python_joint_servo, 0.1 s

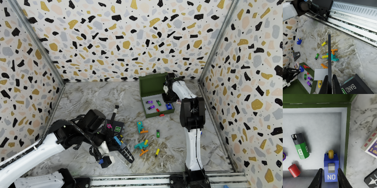R joints 6 133 113 -61 0 -6, 484 -261 65, 16 0 -99, 18 -98 3, 26. L joints -48 66 62 -56 30 102, 116 51 228, -7 -66 -75, -40 71 -58, 5. Camera -119 -55 884, 64 -2 -77, -3 -100 0
right.servo_j([0.107, 2.325, 1.964, -1.072, 0.003, -0.097])
right.gripper.move(0.026)
left.servo_j([-0.832, 1.147, 1.075, -0.978, 0.519, 1.773])
left.gripper.move(0.005)

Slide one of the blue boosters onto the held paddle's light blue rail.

right.servo_j([0.099, 2.335, 1.942, -1.045, -0.014, -0.111])
right.gripper.move(0.025)
left.gripper.move(0.000)
